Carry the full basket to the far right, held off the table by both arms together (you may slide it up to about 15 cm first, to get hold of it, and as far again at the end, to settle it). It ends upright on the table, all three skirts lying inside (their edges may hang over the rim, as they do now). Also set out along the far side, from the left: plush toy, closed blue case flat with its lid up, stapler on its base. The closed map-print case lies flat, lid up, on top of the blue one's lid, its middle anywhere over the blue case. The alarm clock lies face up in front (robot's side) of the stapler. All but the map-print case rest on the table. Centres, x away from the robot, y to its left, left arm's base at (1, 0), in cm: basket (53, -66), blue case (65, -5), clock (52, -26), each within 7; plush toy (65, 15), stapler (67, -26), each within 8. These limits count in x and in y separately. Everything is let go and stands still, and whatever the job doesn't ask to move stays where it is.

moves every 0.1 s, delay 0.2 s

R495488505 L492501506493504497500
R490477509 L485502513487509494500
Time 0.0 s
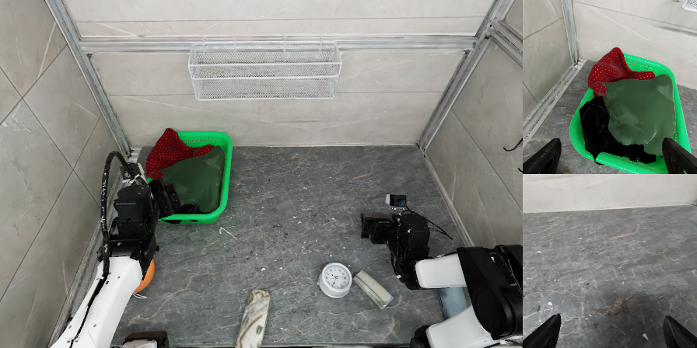C550 R589695376495543590600506503093 L431657371481541589596487526092

R470463520499500502495 L478502520481513491481
R454453529498500503494 L481501521480517489481
R438467531493501505488 L490507516480519489470
R433486526488503506491 L496513510481519490479
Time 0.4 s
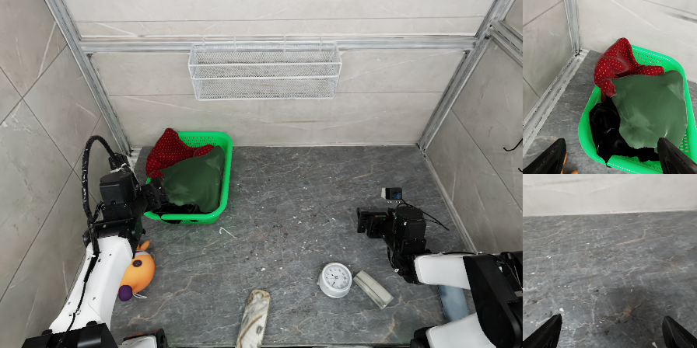C550 R576683383490542590599508508086 L420658378491558581596482523069

R431505523484505507486 L497520509480519489474
R431514521482506507490 L492522511480519488484
R432510522483506507486 L488525512480518488492
R431503524485506508490 L489528510480518488500
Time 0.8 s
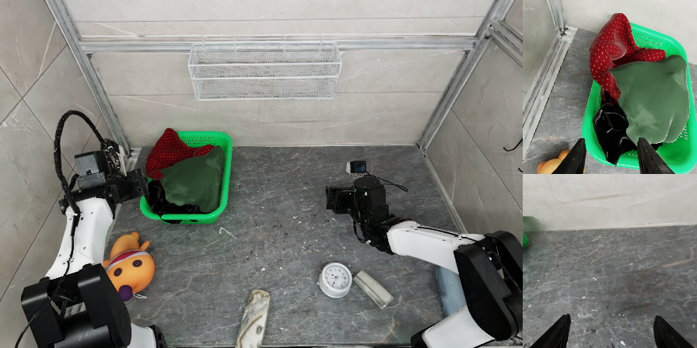C550 R549680392484552584598516509069 L414664384509573568596475514038

R430501525486506508486 L490534508478519488500
R429503523485505507490 L489538509477520487500
R432506520485504506488 L491537505479517488500
R436508517485504505492 L494534499481515488500
